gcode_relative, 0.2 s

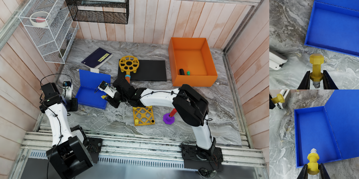R 241 206 89, 24 76 -61, 95 -30 0, 19. L 183 380 91, 47 2 -88, 9 -100 3, 18. Camera -186 33 894, 52 3 -85, 7 -100 1

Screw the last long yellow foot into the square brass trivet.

T1 G91 G1 X6.7 Y20.0 Z-12.0 A0.6 B-0.3 C0.1 S5.7
T2 G91 G1 X0.0 Y0.0 Z0.0 A0.2 B-0.1 C0.1 S13.3
